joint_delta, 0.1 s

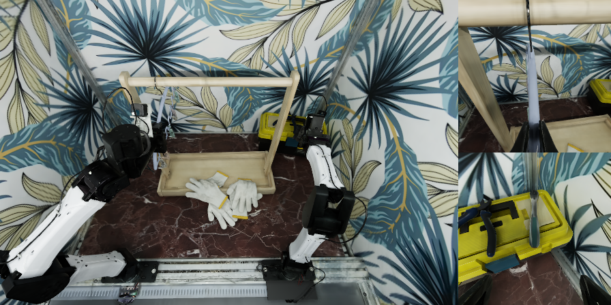R joints -11 100 90 -26 16 11, 490 -449 253, 69 -43 -58, -51 -86 2, 90. L joints -40 70 90 -31 -34 -6, 337 153 459, 98 -9 -19, -9 -100 -2, 11. Camera -107 -60 888, 62 -2 -78, -1 -100 2

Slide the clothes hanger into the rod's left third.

R500500500500500500501 L501499500505503500489
